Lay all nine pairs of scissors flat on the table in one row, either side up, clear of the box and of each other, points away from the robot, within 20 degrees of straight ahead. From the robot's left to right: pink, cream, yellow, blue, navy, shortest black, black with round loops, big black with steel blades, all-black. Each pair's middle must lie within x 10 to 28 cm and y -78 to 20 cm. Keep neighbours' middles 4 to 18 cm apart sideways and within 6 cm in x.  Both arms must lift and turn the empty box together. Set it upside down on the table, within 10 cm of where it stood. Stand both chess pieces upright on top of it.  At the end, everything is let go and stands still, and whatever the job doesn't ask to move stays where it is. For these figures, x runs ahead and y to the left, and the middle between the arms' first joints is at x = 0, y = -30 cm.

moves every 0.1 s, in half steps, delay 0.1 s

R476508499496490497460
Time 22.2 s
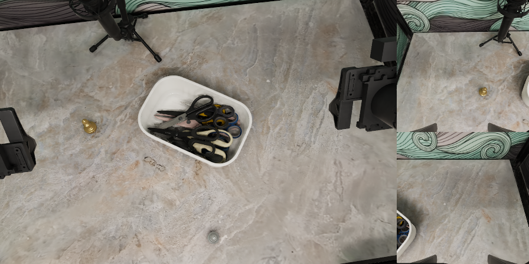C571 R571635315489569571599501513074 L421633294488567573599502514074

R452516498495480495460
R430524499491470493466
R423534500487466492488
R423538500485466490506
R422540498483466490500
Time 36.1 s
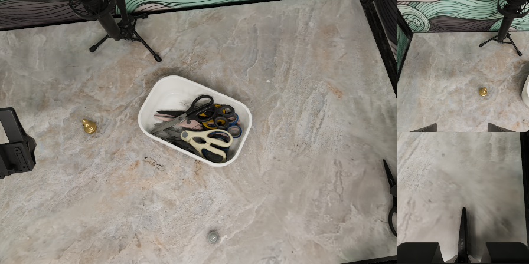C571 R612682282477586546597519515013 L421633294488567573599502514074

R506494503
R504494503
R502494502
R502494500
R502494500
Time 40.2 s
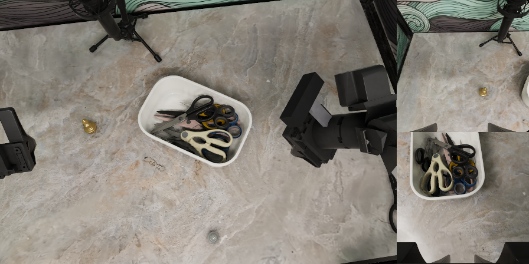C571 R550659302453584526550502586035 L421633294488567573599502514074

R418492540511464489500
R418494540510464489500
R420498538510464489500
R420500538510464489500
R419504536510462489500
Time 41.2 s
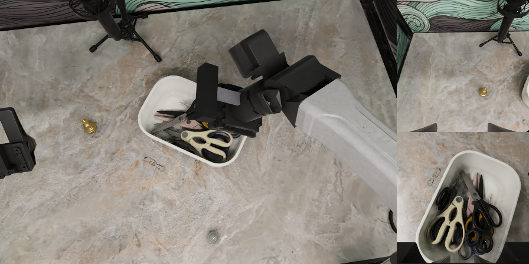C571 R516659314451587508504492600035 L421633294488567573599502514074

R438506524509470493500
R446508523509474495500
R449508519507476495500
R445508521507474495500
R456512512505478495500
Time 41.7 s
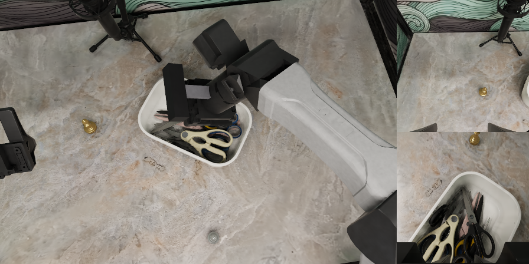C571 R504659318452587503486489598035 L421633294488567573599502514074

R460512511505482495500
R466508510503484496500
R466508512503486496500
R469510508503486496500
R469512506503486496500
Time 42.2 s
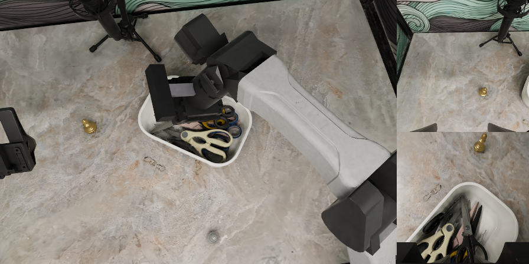C571 R498659321453588500477487596035 L421633294488567573599502514074

R469514504503488496500
R469514504503488496500
R473514503503488496500
R480512501501490496500
R486512500501494496500
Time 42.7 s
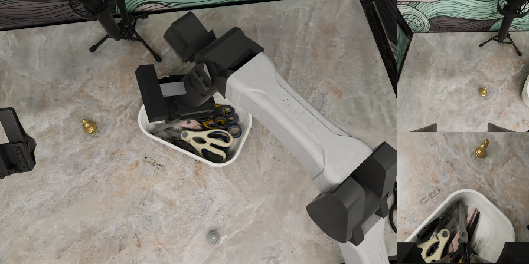C571 R494660322453588499471486595035 L421633294488567573599502514074

R488512500
R488514498
R488512498
R488512498
R492512499
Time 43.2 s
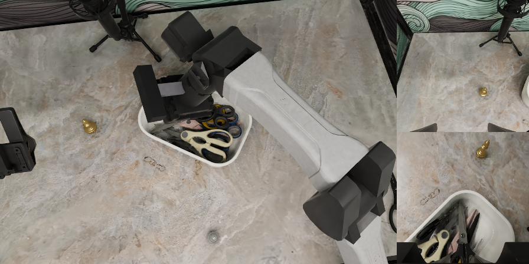C571 R494660322454589498470486595035 L421633294488567573599502514074

R498508500
R502504502
hold
hold
hold
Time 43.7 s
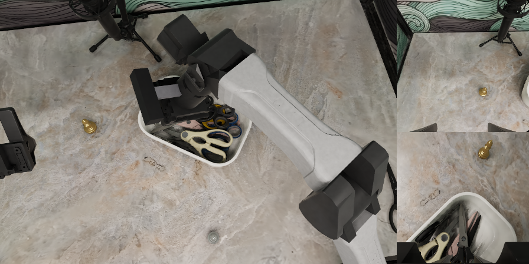C571 R493661321455589498469487594035 L421633294488567573599502514074

hold
R497520504496500497500
R493540507492500497500
R490558511491500495500
R493562509489500494500
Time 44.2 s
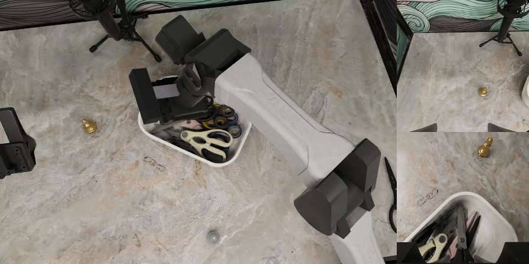C571 R492665323456590496469488594035 L421633294488567573599502514074

R493542505492500497500
R496528503
R498518502
R498522500
R505524493
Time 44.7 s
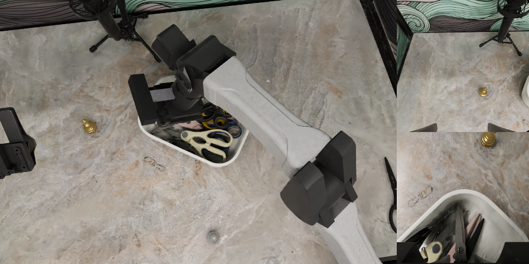C571 R491674324458591494468492595035 L421633294488567573599502514074

R505516493
R503508496
R501506496
hold
R500496500
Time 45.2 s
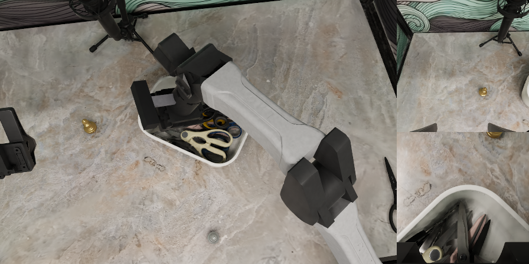C571 R491679323459591492468494595035 L421633294488567573599502514074

R498498502
hold
R498498502
hold
R498498500
R498498500
R498498500
hold
R501498496
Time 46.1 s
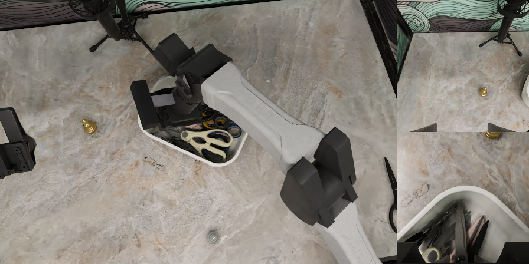C571 R491680324459591493468493595035 L421633294488567573599502514074

R499496496
R496494497
R498494498
R498492500
R500492500
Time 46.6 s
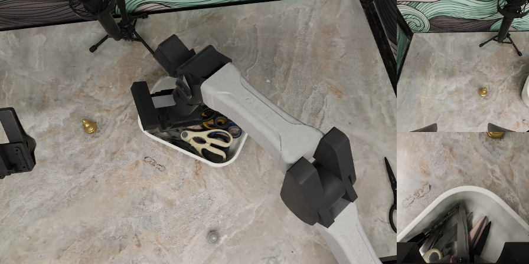C571 R491680323458591492468494595035 L421633294488567573599502514074

R498492500
R498492500
R500492500
R500492500
R500492500
R500492500
R500494500
R500494500
R500496502
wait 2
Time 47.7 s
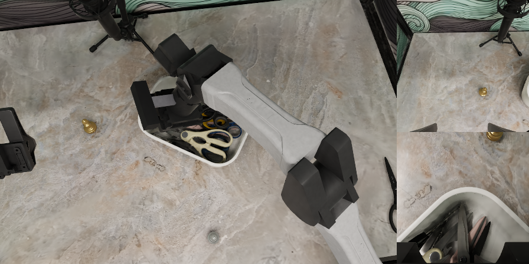C571 R490679323458590492468494595035 L421633294488567573599502514074

hold
R500500502498500500465
R500500502498500500465
R500500502500500500480
R497502504500500500486
R500504502500500500486
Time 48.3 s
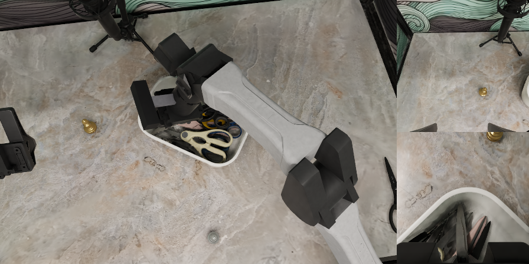C571 R491679323458590492468494595015 L421633294488567573599502514074

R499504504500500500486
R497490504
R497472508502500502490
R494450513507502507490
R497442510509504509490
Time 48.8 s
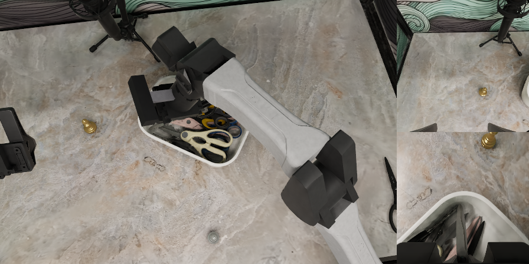C571 R489674324456590494468491594015 L421633294488567573599502514074

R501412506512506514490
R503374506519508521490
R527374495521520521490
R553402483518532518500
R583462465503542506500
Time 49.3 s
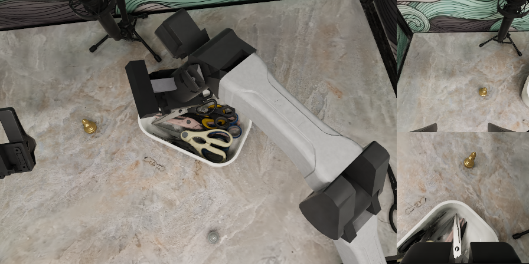C571 R489656325445583506474476593000 L421633294488567573599502514074

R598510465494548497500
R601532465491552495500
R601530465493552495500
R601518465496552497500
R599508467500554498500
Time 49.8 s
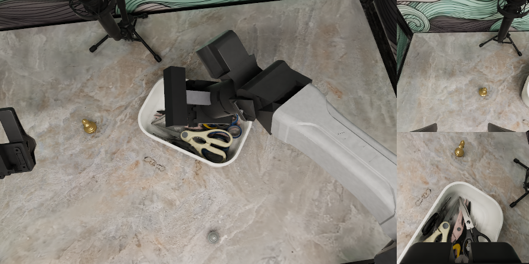C571 R504654318445581521499475597000 L421633294488567573599502514074

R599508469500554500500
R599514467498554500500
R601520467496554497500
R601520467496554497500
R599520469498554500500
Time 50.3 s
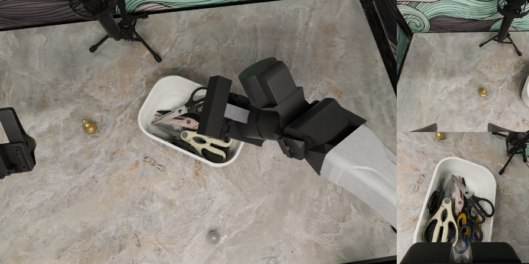C571 R521653311452580536527474593000 L421633294488567573599502514074

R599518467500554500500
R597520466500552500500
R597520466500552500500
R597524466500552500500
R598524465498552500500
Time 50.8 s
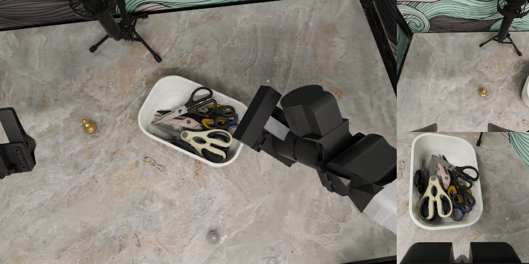C571 R538654304462578550553474581000 L421633294488567573599502514074

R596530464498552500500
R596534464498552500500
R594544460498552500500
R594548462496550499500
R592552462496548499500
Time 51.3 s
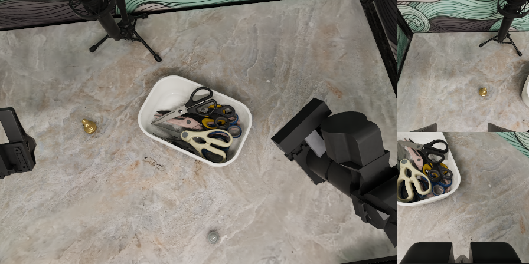C571 R555656297476577560574475562000 L421633294488567573599502514074

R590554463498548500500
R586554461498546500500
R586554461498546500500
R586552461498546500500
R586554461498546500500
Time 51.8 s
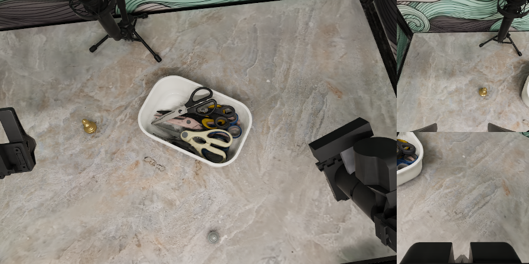C571 R571663290492576564589477539000 L421633294488567573599502514074

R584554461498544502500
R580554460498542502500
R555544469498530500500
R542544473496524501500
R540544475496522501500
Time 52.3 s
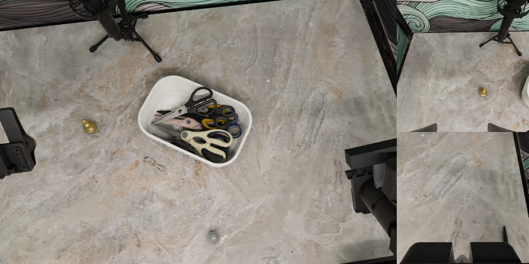C571 R585669285507575566596478515000 L421633294488567573599502514074

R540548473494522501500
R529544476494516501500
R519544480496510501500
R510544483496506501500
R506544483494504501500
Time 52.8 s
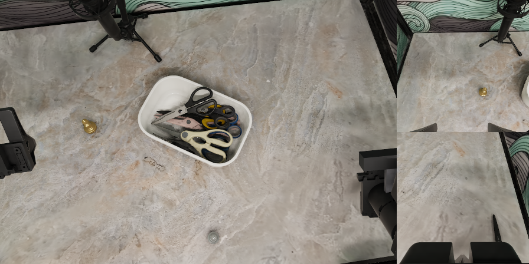C571 R592673283514574566598478504000 L421633294488567573599502514074

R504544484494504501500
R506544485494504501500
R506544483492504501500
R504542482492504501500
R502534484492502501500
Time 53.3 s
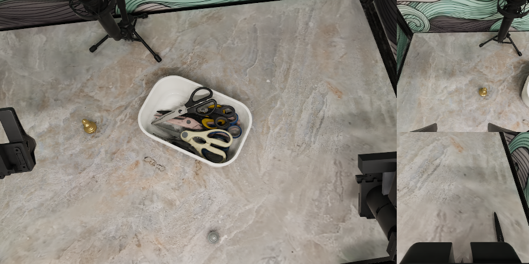C571 R593677282515574566598478502000 L421633294488567573599502514074

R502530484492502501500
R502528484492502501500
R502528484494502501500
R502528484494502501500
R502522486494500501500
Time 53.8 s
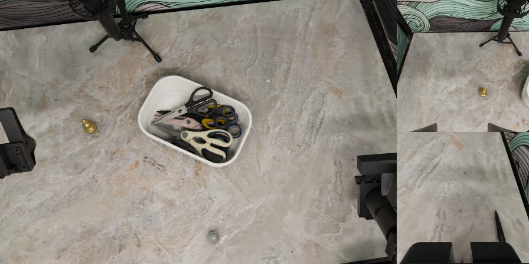C571 R593678282515574565598478502000 L421633294488567573599502514074

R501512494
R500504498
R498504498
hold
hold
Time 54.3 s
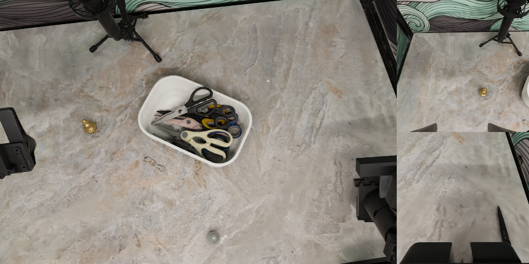C571 R593680281515575564598479502000 L421633294488567573599502514074

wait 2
R491468507500498498500
R480436515498494498500
R459422533503484496500
R447418553511478495500
R437438546505474495500
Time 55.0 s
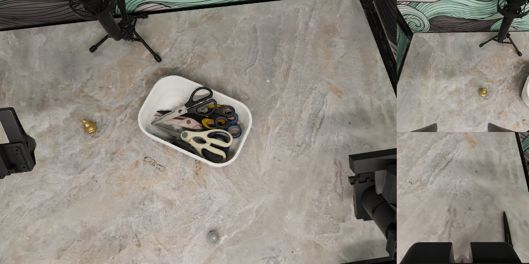C571 R588675282509578562597479512000 L421633294488567573599502514074

R436452540501472492500
R434454544503470492500
R431452545503470492500
R429448547505468493535
R427448549505466493535
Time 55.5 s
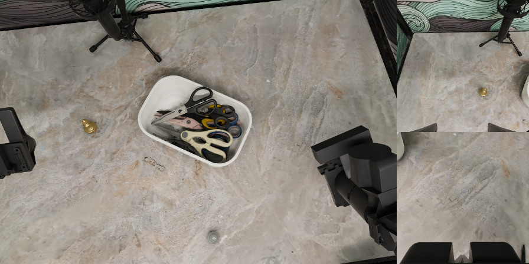C571 R572670289497580560590477536004 L421633294488567573599502514074

R427450547505464493527
R425452547503462492505
R421452546503460494500
R420454544501460494500
R416456541501458496500
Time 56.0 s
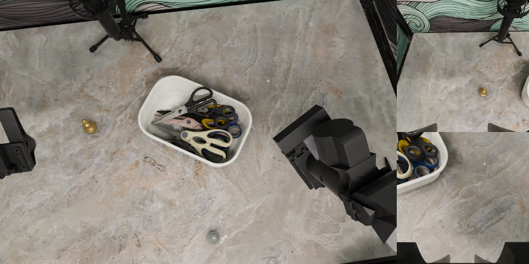C571 R558664297487581557577472558035 L421633294488567573599502514074

R414456541501456496500
R412460541501456496500
R410464541501454496500
R410472539499454496500
R410478539499454496500
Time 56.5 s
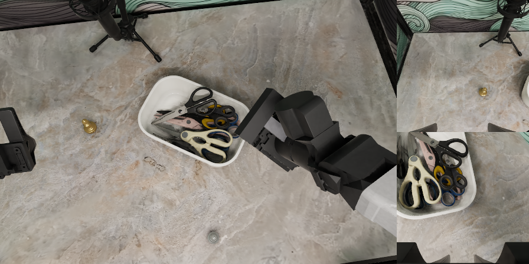C571 R542660305476584549557472577035 L421633294488567573599502514074

R410482539498454498500
R408486538498454498500
R408488538498454498500
R406488538501452496500
R406488538501452496500
